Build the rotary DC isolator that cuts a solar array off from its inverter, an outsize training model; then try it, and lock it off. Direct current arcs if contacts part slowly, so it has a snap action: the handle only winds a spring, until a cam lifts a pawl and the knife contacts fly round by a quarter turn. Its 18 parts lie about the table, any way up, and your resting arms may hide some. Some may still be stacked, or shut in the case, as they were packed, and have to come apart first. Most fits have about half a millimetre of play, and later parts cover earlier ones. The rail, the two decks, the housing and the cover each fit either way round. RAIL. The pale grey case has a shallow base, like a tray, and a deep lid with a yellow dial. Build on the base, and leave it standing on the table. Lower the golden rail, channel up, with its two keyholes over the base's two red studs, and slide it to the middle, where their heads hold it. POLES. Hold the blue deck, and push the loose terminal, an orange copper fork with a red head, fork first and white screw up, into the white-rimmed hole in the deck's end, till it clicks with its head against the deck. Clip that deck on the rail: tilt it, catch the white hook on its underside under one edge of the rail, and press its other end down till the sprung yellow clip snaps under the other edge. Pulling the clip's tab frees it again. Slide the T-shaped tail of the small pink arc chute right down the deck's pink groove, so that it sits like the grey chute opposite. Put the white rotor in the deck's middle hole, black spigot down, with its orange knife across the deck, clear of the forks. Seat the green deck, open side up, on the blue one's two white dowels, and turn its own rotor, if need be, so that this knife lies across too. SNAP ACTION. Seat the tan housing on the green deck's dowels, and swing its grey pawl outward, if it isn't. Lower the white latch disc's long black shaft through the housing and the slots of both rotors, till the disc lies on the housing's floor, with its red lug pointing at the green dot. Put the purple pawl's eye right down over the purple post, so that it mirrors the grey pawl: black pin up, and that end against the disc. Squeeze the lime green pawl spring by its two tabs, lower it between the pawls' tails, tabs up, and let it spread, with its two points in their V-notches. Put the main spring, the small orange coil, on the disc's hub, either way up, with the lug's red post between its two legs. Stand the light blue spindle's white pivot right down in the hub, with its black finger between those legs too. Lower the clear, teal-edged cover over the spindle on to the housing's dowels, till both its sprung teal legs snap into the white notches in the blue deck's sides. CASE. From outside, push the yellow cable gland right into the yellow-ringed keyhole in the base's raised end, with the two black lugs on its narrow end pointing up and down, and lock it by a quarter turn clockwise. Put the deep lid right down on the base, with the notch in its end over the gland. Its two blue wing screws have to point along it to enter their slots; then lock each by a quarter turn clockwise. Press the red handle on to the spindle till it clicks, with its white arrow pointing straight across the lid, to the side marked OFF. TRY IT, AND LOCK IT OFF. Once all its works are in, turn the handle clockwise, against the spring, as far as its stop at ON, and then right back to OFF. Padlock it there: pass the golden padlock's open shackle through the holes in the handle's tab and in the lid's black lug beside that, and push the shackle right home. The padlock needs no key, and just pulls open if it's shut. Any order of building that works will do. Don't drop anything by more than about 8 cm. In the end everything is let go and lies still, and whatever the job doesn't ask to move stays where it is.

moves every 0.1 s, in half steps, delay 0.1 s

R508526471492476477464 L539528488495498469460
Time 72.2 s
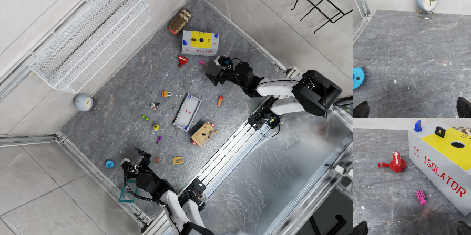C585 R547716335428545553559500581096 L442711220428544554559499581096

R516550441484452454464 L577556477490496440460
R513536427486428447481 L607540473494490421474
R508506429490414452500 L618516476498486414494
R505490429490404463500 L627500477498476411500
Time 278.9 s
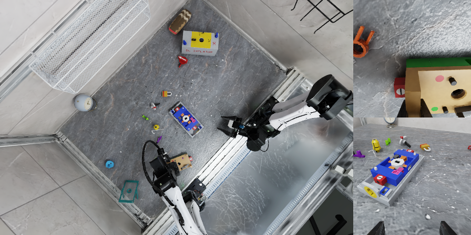C585 R556715262411532533535500594060 L492722203501600498593500536012

L491502514506500503500
L491502514506500503500
L491502514506500503500
L491502514506500503500
L491502514506500503500
L491502514506500503500
L491502514506500503500
L491502514506500503500
L491502514506500503500
L491502514506500503519
L491502514506500503519
L495502510504500502512
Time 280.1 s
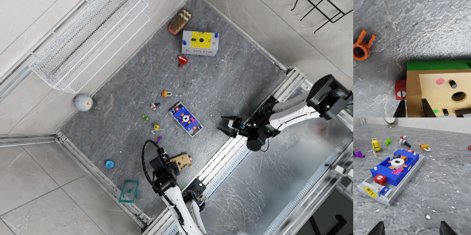C585 R556715262411532533535500594060 L491723204500600499593500536024

L501498499
L506498492
L507498490
L512486483493500496500
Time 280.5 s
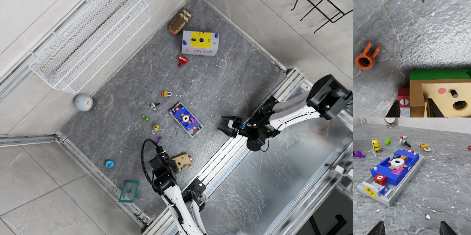C585 R556715262411532533535500594060 L490723206498600501593501536030

L519474476490500493500
L512454483494498494500
L501434499500496500500
L498436507504484502500
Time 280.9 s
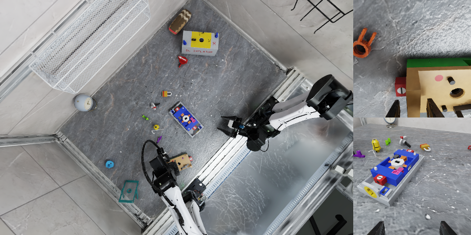C585 R556715262411532533535500594060 L491720203501600498593500537030

L503448506504474502500
L516470499500450500500
L523482498499430499500
L530486502501404499500
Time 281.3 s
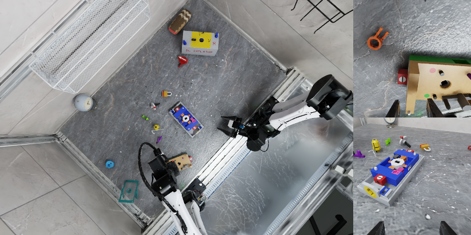C585 R556715262411532533535500594060 L491714205500600500587500549030

L531486506501382499500
L535488505503368500540
L537492504501360499540
L538494502501362499539
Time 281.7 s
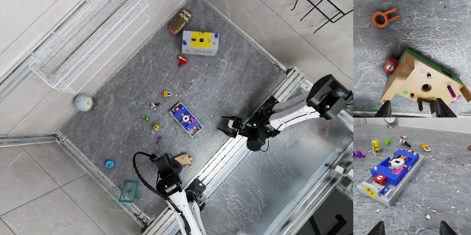C585 R556715262411532533535500594060 L496713207499600501551500586059

L537496498499366499519
L534500495497382497510
L529500492496396496500
L522502488497420497500
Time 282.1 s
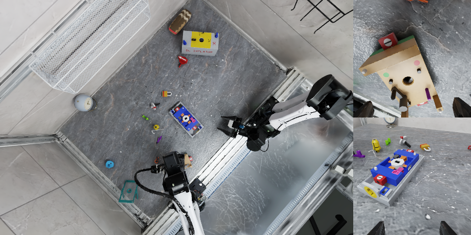C585 R556715262411532533535500594060 L502712209499600502495498600088

L517500486496440498500
L512500486496462498500
L507500487496478498500
L505500487496488498500
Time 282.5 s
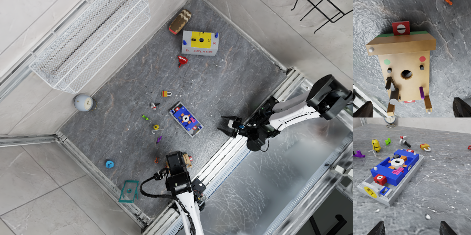C585 R556715262411532533535500594060 L504712209499600502467498595088

L505500487496494498500
L505502487
L505502487
L505502487
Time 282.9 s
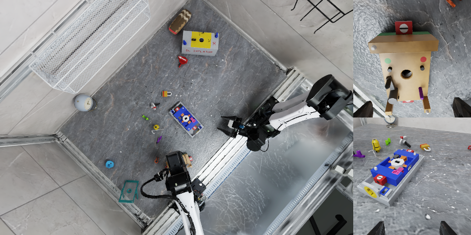C585 R556715262411532533535500594060 L504712209499600502464498593088

L503500492
L502500493
hold
hold
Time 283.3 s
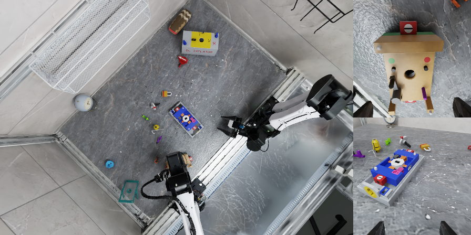C585 R556715262411532533535500594060 L504712208500600501463499593088

hold
hold
L499516501
L494532503
L493544504
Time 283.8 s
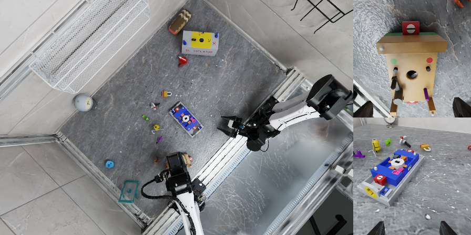C585 R556715262411532533535500594060 L505713207500600500463500593088

L493546513
L491544517507502502500
L491544517508502503500
L490540518508502503500
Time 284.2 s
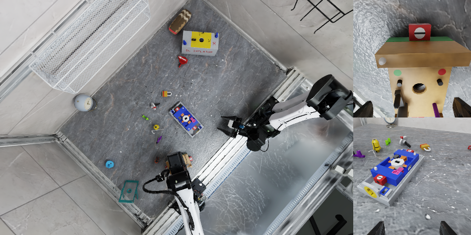C585 R556715262411532533535500594060 L505720206501600498464502593088

L491536520506500503500
L491530520506500503500
L490520518
L493518513
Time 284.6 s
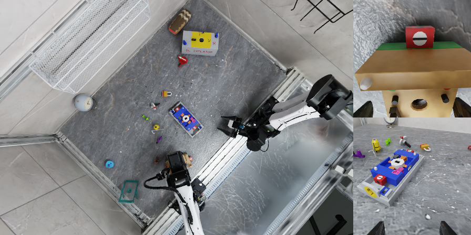C585 R556715262411532533535500594060 L505725206500600499464501593088

L493518510
L494520506500500500500
L494522506
L494520506
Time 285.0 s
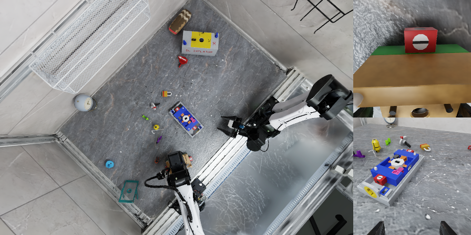C585 R556715262411532533535500594060 L505728206500600500464500593088

L494514506
L496508507
L494504508
L494504508
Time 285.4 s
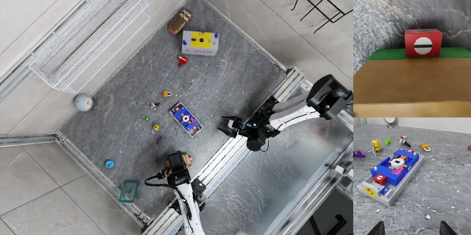C585 R556715262411532533535500594060 L505729206500600500464500593088

L496506507
L496506507
L494504506
L496502504
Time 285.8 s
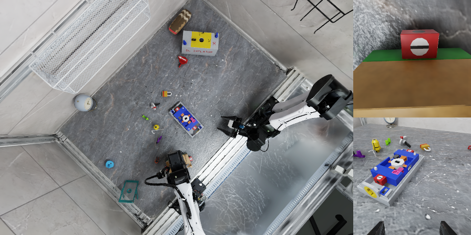C585 R556715262411532533535500594060 L505730207500600500464500593088

hold
hold
hold
L500500500500500500460
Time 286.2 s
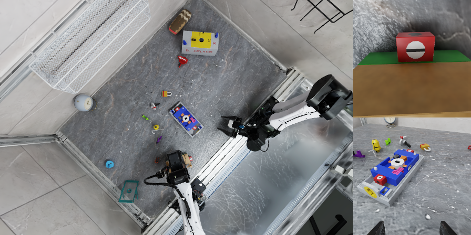C585 R556715262411532533535500594060 L504730207500600500464500593088

L500500500500500500460
L501500499500500500460
L501500499497500500460
L501500499497500500460
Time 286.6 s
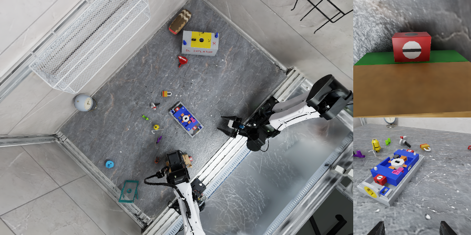C585 R556715262411532533535500594060 L504730207500600501464499593072

L501500499497500500460
hold
hold
hold
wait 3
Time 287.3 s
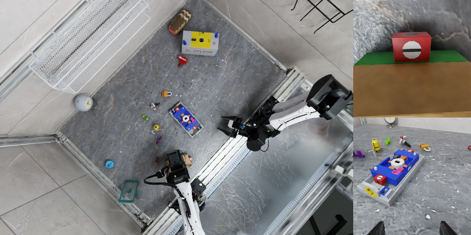C585 R556715262411532533535500594060 L504730207500600500464500593072

hold
L502480496500502500490
L503460492496504498490
L506444503496512498490
L505434520500520500490
L510424551503536500490
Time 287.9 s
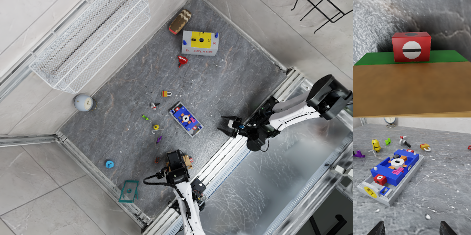C585 R556715262411532533535500594060 L505726207501600497465504594072

L514422567500550500490
L515414591500564500490
L516410607503572500490
L515416618504578499490
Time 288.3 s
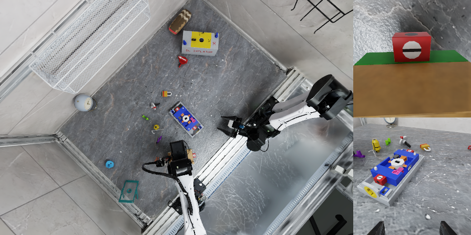C585 R556715262411532533535500594060 L506715220501600497488503599072

L518424624504584499490
L519450622503586500490
L522468622503588500490
L522488614503584500490
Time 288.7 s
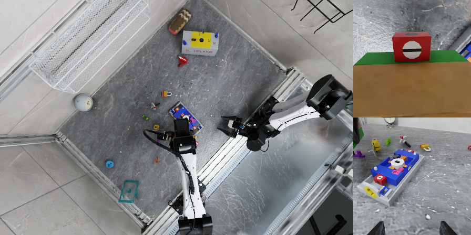C585 R556715262411532533535500594060 L509707242500600499527501596072

L520500611503580500490
L517504599504570499490
L516502592507562499490
L512500571508548500490
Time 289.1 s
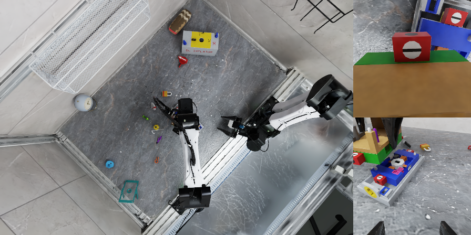C585 R556715262411532533535500594060 L512711261500600498559502580072

L511498555510538499490
L509502530507526499490
L507504516507516499490
L505496511507510499490
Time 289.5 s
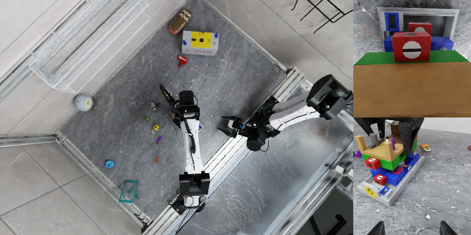C585 R556715262411532533535500594060 L513715267500600497572502570072

L505492511507508499490
L505488511507506499490
L505488511507506499490
L505488511507506499490
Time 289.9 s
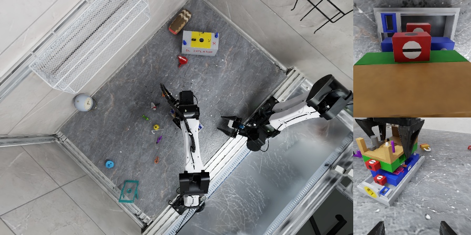C585 R556715262411532533535500594060 L513716267500600496573502568072

L505486511507504499490
L504486510507504499490
L503486509507502499490
L501486507506502500490
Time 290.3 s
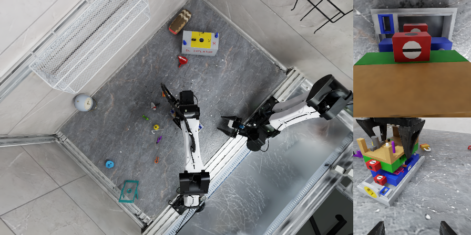C585 R556715262411532533535500594060 L513716267500600497574502567072

L501486504
L501486504
L500488503
L500488503
L500488503
L500488503
L500488503
L500490503
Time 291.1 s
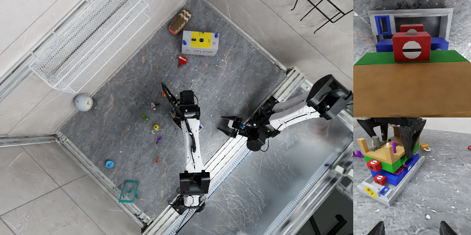C585 R556715262411532533535500594060 L513716268500600498575501567072

L500492503
hold
hold
hold
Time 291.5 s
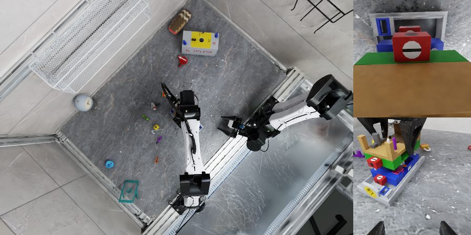C585 R556715262411532533535500594060 L513714268500600500575500567072

hold
L500506500
L500510500500498500490
L500514500
L500518500
L499522496
L500526492
